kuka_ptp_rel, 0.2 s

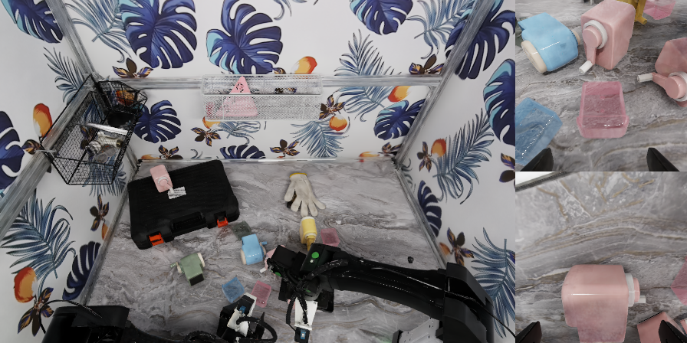R joints 60 90 65 -64 4 -105, 148 -75 91, 6 -3 -100, 26 97 -1, 88. L joints -92 74 12 12 -53 -42, 131 73 52, 79 -40 -46, -45 -89 -2, 71. Camera -96 56 872, 67 -1 -74, -2 -100 0

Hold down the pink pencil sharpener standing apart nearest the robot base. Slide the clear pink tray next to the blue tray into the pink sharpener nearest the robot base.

R: PTP_REL {A1 -0.25, A2 0.33, A3 -3.90, A4 4.97, A5 1.12, A6 -0.50}
R: GRIP(88.8)
L: PTP_REL {A1 3.21, A2 6.81, A3 0.32, A4 8.13, A5 1.47, A6 2.67}
L: GRIP(69.9)
